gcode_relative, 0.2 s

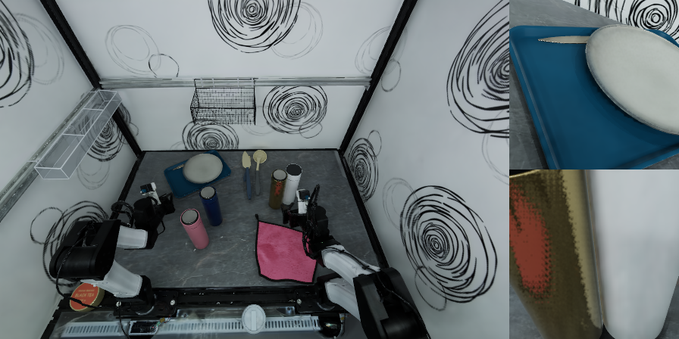R 315 -227 129, 90 26 -36, 25 -97 -7, 93. L 384 300 103, 94 -6 -33, 6 -93 35, 25. Camera -133 -56 881, 65 -2 -76, -2 -100 0

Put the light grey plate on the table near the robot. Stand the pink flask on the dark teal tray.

T1 G91 G1 X-10.6 Y25.1 Z5.2 A0.1 B-0.8 C4.6 S93.4
T2 G91 G1 X6.9 Y-0.9 Z-3.7 A-4.9 B1.5 C-0.4 S24.0
